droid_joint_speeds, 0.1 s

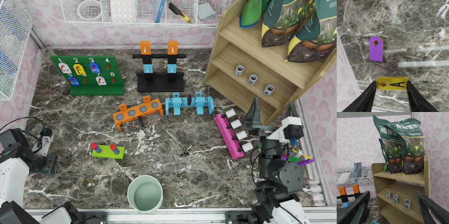R joints 13 42 15 49 18 0, 295 -289 326, 94 -9 34, -6 -99 -11, 94. L joints 33 74 37 -39 -2 41, 196 436 46, 17 15 -97, -13 -98 -18, 56. Camera 21 -1 896, 40 -1 -91, 0 -100 1

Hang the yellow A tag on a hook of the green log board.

[0.00, 0.00, 0.00, 0.00, 0.00, 0.00, 0.00, -0.75, -0.06, -0.32, 1.16, -0.31, 0.41, 0.47]
